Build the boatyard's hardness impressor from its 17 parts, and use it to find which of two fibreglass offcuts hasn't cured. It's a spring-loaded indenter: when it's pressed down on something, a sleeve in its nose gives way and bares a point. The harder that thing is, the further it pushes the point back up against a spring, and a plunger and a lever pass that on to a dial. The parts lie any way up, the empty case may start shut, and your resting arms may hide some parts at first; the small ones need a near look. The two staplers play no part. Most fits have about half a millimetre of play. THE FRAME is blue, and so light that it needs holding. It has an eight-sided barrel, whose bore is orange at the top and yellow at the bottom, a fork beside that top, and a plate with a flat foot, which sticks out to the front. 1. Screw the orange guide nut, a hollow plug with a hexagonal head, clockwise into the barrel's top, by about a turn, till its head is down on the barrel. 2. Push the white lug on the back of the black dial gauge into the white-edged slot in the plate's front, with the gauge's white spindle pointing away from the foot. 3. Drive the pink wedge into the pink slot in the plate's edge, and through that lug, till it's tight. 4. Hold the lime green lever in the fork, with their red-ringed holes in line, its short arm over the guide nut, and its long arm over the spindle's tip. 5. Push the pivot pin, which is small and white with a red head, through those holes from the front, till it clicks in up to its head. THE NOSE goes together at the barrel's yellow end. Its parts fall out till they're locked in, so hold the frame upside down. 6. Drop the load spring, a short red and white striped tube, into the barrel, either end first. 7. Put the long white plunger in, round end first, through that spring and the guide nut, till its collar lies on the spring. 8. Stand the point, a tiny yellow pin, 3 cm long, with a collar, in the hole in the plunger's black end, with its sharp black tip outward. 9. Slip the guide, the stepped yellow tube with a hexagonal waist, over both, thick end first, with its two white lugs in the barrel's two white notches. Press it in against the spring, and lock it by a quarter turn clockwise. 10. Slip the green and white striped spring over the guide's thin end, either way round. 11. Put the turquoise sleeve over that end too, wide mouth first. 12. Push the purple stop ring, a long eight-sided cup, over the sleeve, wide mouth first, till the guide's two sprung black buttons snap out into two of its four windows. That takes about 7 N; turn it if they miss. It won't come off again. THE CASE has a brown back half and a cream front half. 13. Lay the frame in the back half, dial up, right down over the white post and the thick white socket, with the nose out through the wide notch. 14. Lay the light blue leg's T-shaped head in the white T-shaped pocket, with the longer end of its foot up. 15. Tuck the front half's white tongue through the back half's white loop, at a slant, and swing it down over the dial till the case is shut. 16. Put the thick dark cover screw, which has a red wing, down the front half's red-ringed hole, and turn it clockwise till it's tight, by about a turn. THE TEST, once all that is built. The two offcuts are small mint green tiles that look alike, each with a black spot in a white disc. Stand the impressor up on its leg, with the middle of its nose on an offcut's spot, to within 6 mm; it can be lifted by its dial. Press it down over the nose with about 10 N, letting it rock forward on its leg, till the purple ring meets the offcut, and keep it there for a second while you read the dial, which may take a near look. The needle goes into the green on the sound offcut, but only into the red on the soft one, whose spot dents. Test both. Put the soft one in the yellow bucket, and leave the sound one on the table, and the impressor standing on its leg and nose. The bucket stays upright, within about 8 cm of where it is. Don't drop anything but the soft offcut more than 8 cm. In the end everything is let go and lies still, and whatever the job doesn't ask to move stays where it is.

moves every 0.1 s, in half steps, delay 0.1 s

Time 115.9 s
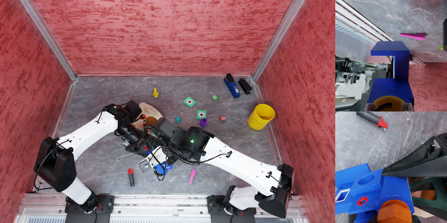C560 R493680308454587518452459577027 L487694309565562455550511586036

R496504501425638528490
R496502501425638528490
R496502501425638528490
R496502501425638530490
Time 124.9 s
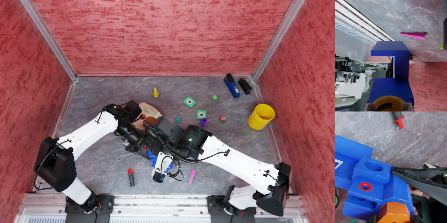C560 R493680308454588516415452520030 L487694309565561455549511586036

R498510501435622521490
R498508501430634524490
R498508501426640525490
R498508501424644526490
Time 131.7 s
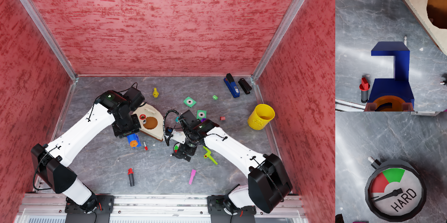C560 R521712325476596510539500592089 L464689331502600505593496537036

L504500520507502502490
L504498513
L502498508
hold
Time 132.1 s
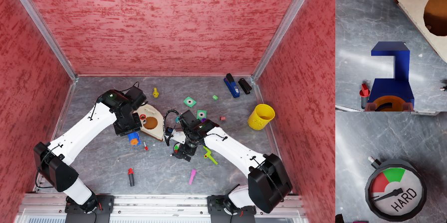C560 R521712324476596510539500592089 L464689333500600508593497536036

hold
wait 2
R501500504502500499500 L490502509506506513490
R502500506 L478502519512514526490
R500500506 L468500528517522537490
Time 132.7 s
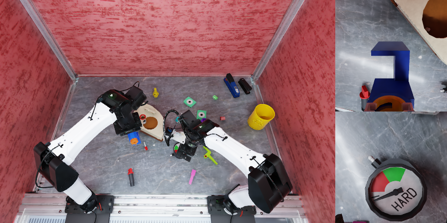C560 R521712324476597510539500592089 L464689334498600510594498534036

R499500504 L463498531516524543490
R499500504 L459494532518526547490
R499500504 L457490533518526549490
R499500504 L455484532517526551490
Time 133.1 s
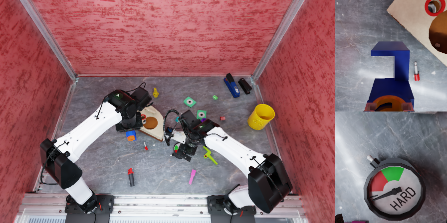C560 R522712325476597510539500592089 L461689339482597519596513524036

L455480532517526551490
L455476534515526554490
L455476534513526554490
L455478534510526555490
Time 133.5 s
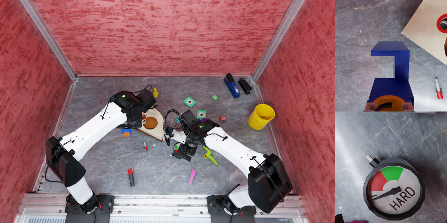C560 R522712325476597510539500592089 L457688344466589530594532513036

L454480534508526558490
L450482535504526559490
L446484536501524560490
L447488534497524561490
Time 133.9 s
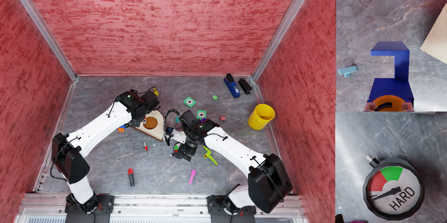C560 R522712325476597510539500592089 L452686349451578538585552502036

L447490532495524562490
L448490529493524562490
L446490530491522563490
L451490531491522563490
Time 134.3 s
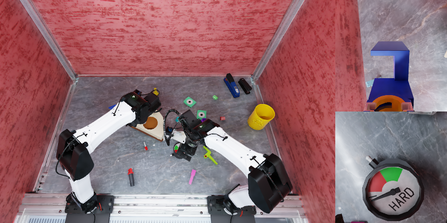C560 R522712325476596511539500592089 L448686354438566543570571490036

L454488530490520561490
L462488521493514548490
L466486520494514545490
L468486518494512543490
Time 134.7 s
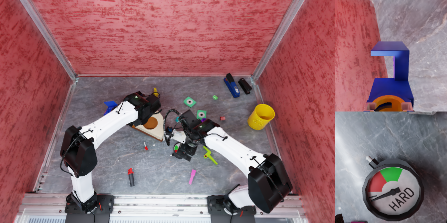C560 R522712325476596511539500592089 L444686358430554546551583480036

L470488517492512546490
L472490512494508537490
L474490512494508537490
L472488512495510539490
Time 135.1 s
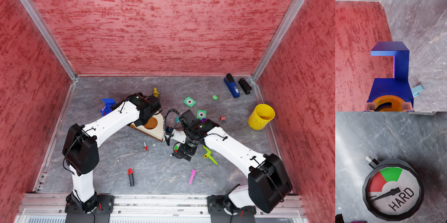C560 R521712325476596511539499592089 L442685360425546548538589474036

L473488514492510544490
L476492511494508537490
L481492507498506528490
L482490503500504521490
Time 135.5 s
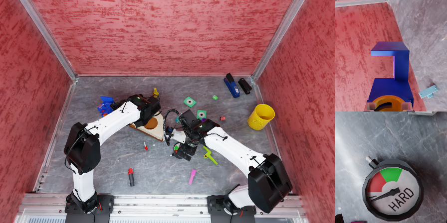C560 R521712325476596511539499592089 L441685362422539549526592470036

L484490502501502516490
L484488501502500516490
L484488501502500514490
L485492498501500512490
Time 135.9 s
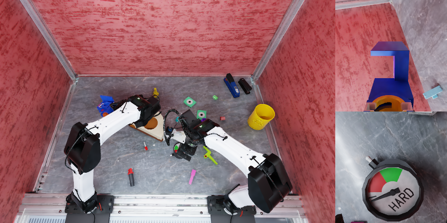C560 R521712325476596511539500592089 L440685362421536550523592469036

L491496496500500508490
L495496497
L498496499
hold
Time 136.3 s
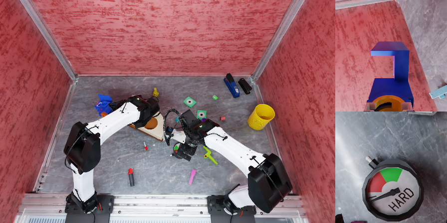C560 R521712325476596511539500592089 L439684362420532551518593469036

hold
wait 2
R492518500500498500500
R485532500499496498500
R484540501499494498500
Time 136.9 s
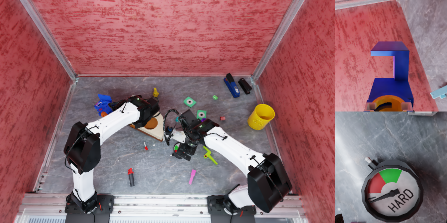C560 R521712326476596511539499592089 L438684362420532551518594469036

R489542497
R491540492
R493536490
R493534490
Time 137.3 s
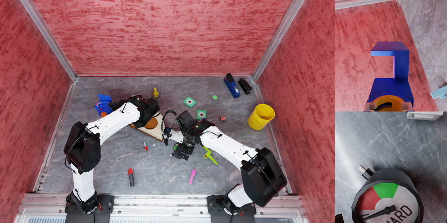C560 R519717327476596511538499592089 L438684362420532551518594469036

R495528489
R497528488
R497528488
R496532487
